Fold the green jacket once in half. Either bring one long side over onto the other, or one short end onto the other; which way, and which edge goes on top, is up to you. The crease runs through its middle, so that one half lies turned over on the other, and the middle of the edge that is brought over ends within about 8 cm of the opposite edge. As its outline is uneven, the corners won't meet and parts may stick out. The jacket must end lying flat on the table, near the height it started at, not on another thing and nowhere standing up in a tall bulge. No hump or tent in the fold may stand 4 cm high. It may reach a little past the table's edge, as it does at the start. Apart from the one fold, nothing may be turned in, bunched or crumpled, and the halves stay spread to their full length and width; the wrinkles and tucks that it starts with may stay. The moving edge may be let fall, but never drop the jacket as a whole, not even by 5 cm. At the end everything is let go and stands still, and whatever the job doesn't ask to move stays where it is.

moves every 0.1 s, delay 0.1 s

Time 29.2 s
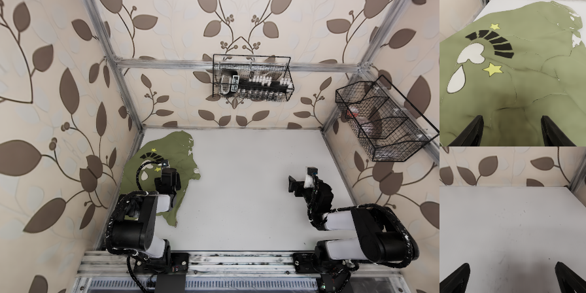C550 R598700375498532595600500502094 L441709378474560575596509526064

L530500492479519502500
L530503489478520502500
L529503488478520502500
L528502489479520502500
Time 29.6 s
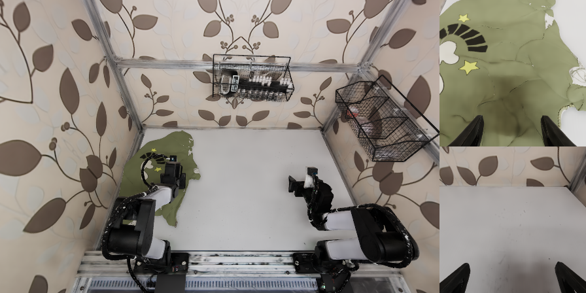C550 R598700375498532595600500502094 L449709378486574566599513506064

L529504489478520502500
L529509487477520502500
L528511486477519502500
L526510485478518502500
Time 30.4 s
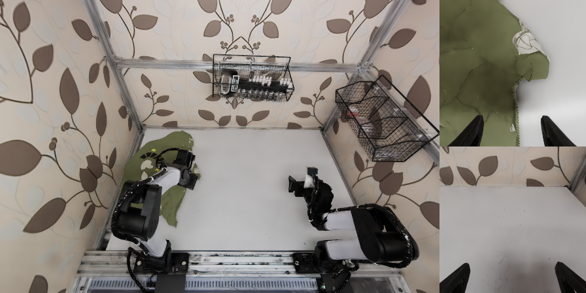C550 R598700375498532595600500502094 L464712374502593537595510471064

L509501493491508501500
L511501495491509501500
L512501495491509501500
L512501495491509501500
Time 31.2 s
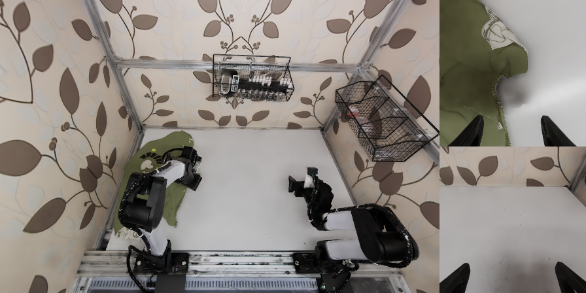C550 R598700375498532595600500502094 L469714372505597524591505459064

L503498498498502500500
L503498499
L503498499
L502499499
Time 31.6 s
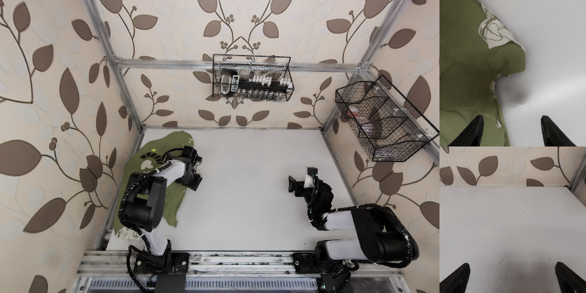C550 R598700375498532595600500502094 L469713371505597522590505458064

hold
hold
hold
hold
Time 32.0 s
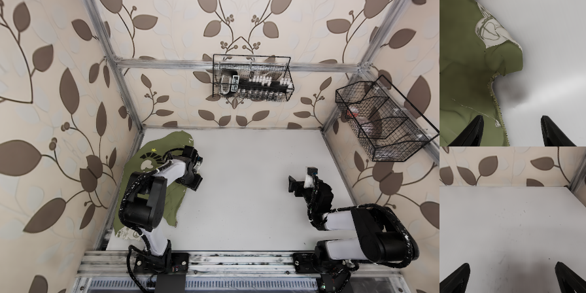C550 R598700375498532595600500502094 L469713371506598521590504457064

hold
L500502499500501500500
L499505498
L499505497
L499508496500502500500
L498511494
L498511493
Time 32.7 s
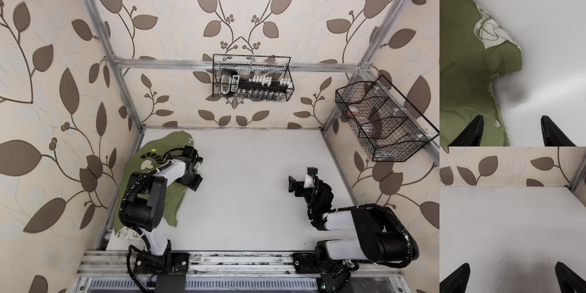C550 R598700375498532595600500502094 L469714371506597522589504456064

L498513493
L498512495
L498511496
L498513496
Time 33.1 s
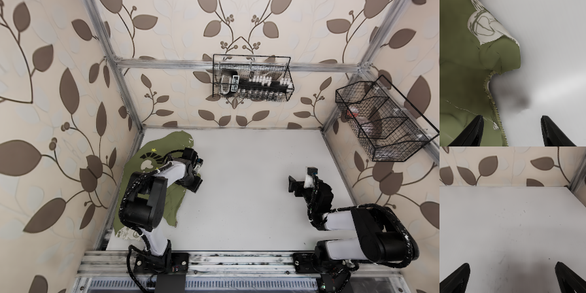C550 R598700375498532595600500502094 L469716370506598521589504455064

L498514497
L498514497
L498514497
L498514497
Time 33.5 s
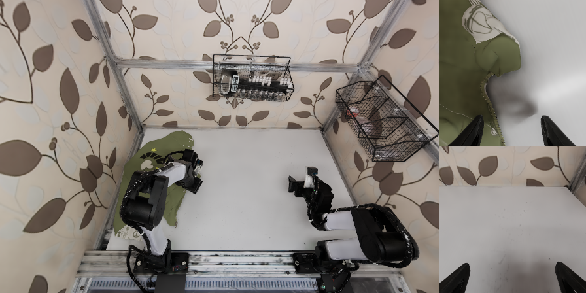C550 R598700375498532595600500502094 L469718370506598521589504455064

L498513496
L498514496
L498514496
L498513496
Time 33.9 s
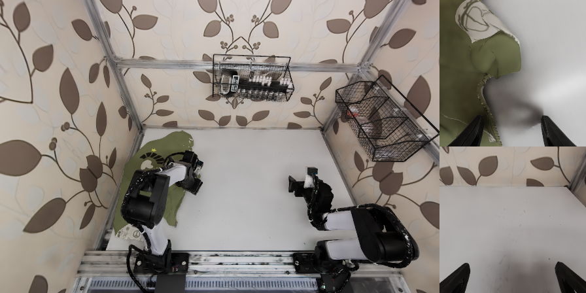C550 R598700375498532595600500502094 L469720370506598521589504455064

L498514496
L500500500
hold
hold
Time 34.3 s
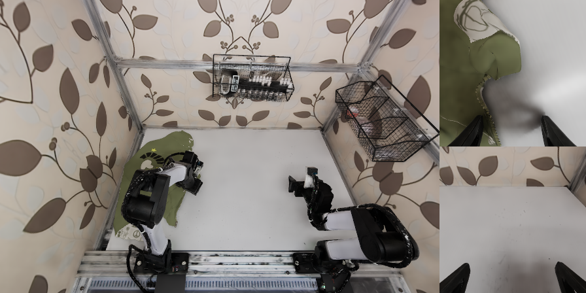C550 R598700375498532595600500502094 L469720370506597522589504455064

hold
L500502499500500500460
L500503499500500500460
L500503499500500500460
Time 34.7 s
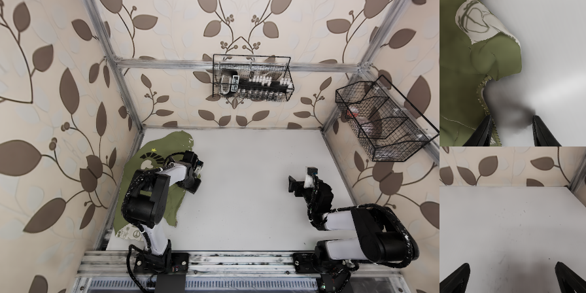C550 R598700375498532595600500502094 L469720370506597522589505455034

L500503498500500500475
L499503498499500500488
L498503498500500501492
L498503498500500501492
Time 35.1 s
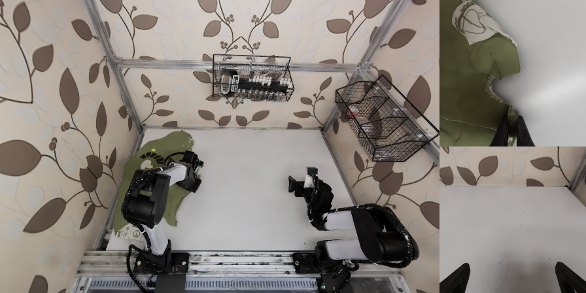C550 R598700375498532595600500502094 L470720370507597522589504455009

L498503498500500501492
L498503498
L499503498
L499502498
L499502498
L499479499501500497492
L499457499503499493492
L499435500506497492492
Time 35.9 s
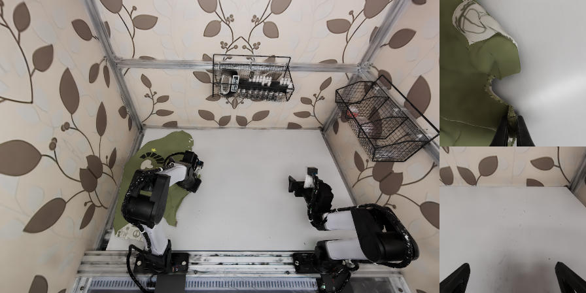C550 R598700375498532595600500502094 L470720370507597522589504455009

L500418504510495492492
L501413506511493493492
L502415504510492493492
L501417503507491494492
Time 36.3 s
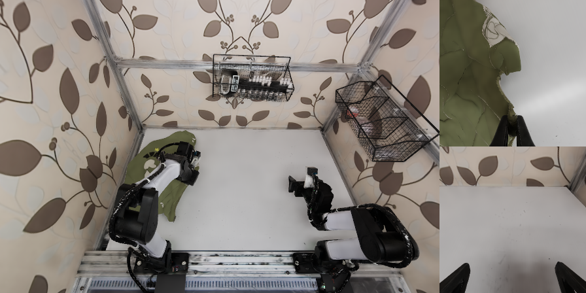C550 R598700375498532595600500502094 L469699372511595531591503458009

L499417502506489494492
L497416502505488495492
L495416501505487495492
L487425504504487496492
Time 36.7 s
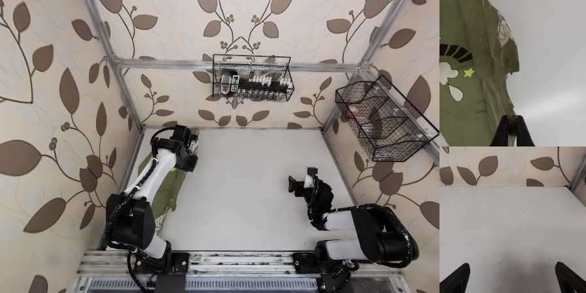C550 R598700375498532595600500502094 L470677375511592538594502466009

L480436509502487497492
L468465511500488498492
L459486509499489498492
L455498506500490498492
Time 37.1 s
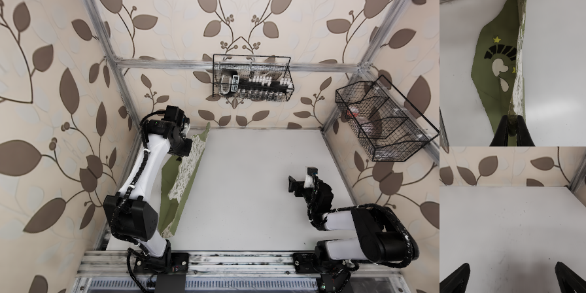C550 R598700375498532595600500502094 L463661380508591541597501478009

L471496504501494498492
L475501506502496498492
L474507509502497498492
L466512512502496498492
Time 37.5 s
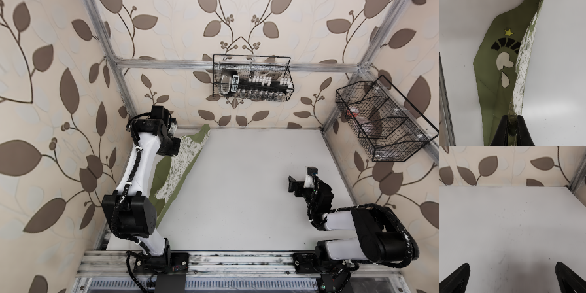C550 R598700375498532595600500502094 L452664380506592538599500486009

L473505513504496499492
L476507513504497499492
L476509513504497499492
L470516515504496498492
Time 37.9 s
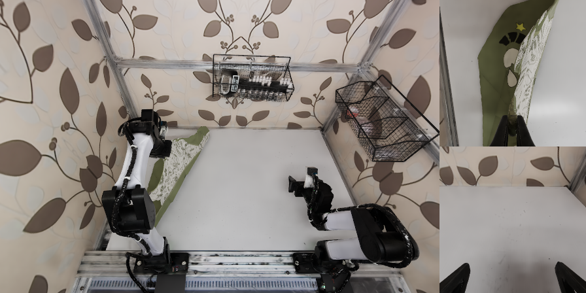C550 R598700375498532595600500502094 L443670381504593536600499491009

L476510513504497499492
L478512514503497499492
L479513515503497499492
L474520515501495499492
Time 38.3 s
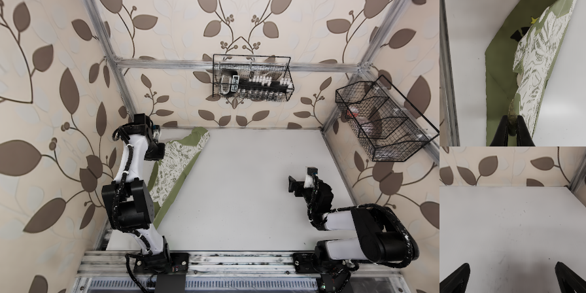C550 R598700375498532595600500502094 L435677383503594533600499496009

L477514512502495500492
L478514512502496500492
L478516512501496500492
L472524512499495500492
